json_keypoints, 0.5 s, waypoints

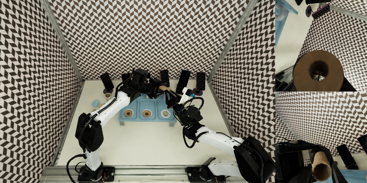R 358 -102 302, 88 41 22, 46 -69 -55, 29. L 382 -75 307, 29 -89 -35, 40 -21 89, 55. Camera -117 67 892, 63 1 -78, 0 -100 -1
{"right": {"points": [251.7, -151.8, 276.2, 346.5, -85.0, 315.7, 369.2, -119.1, 288.4]}, "left": {"points": [346.9, 31.9, 348.3, 397.1, -83.0, 339.7, 366.9, -67.0, 273.4]}}

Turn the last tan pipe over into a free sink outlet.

{"right": {"points": [251.4, -152.0, 276.9, 350.6, -92.0, 311.2, 364.3, -112.6, 294.7]}, "left": {"points": [347.9, 31.2, 347.1, 397.4, -83.2, 336.6, 369.0, -68.1, 274.2]}}
